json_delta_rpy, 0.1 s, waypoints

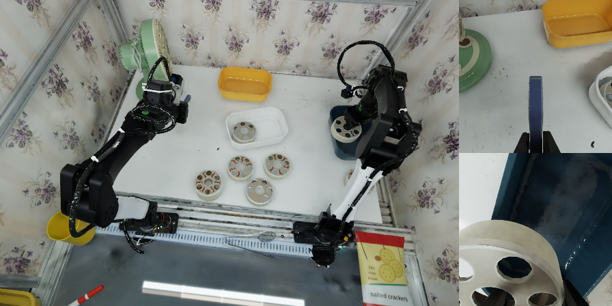R 388 -427 124, 5 -6 -100, 41 -91 7, 42. L 368 212 200, 74 -19 -64, -24 -97 1, 10. Camera -196 8 894, 49 3 -87, 7 -100 0

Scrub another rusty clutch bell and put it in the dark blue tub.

{"right": {"position": {"x": 13.3, "y": -49.2, "z": -40.0}, "rotation": {"roll": 0.4, "pitch": 0.7, "yaw": 23.4}, "grip": 0.00}, "left": {"position": {"x": 37.1, "y": 44.6, "z": 8.0}, "rotation": {"roll": 0.3, "pitch": -1.1, "yaw": 7.0}, "grip": 0.00}}
